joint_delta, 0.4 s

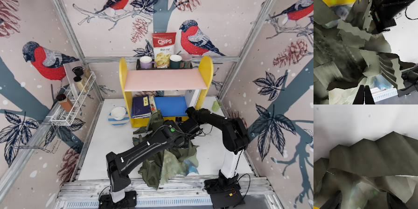R joints 15 110 77 -57 -25 101, 312 -142 57, -13 43 -89, -99 -9 11, 60. L joints -67 104 115 -80 -11 -51, 182 -50 258, 30 -25 -92, -28 -94 17, 0. Camera -104 106 890, 67 -9 -74, -12 -99 0

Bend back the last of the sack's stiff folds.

R500526482504537496502 L539455450465494647500
